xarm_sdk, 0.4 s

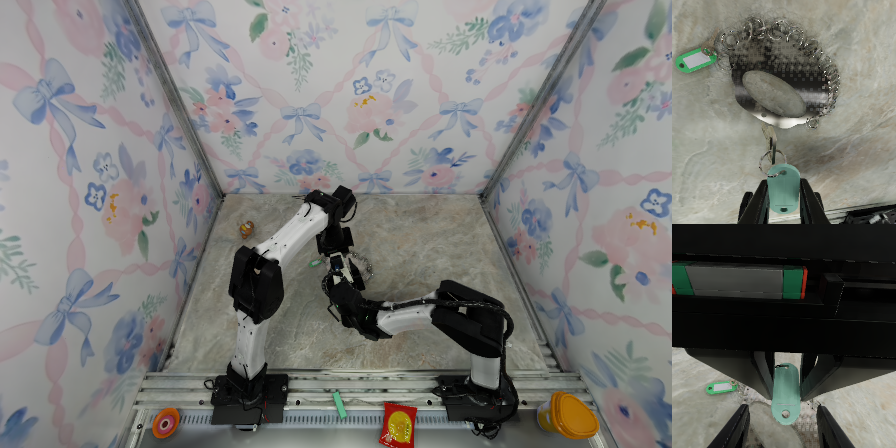R 316 58 138, 97 13 -19, 17 -96 23, 47. L 344 64 151, 3 -20 -98, 16 -97 20, 19. Camera -123 75 886, 63 0 -78, 0 -100 0
right.set_servo_cartesian([315.6, 58.2, 138.4, 129.3, -72.7, 59.8])
right.set_gripper_position(434)
left.set_servo_cartesian([344.1, 63.8, 150.6, 168.3, 0.1, 9.4])
left.set_gripper_position(176)

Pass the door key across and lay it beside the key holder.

right.set_servo_cartesian([317.6, 59.3, 138.7, 128.8, -72.8, 60.1])
right.set_gripper_position(382)
left.set_servo_cartesian([344.0, 63.8, 150.6, 168.4, 0.1, 9.5])
left.set_gripper_position(0)
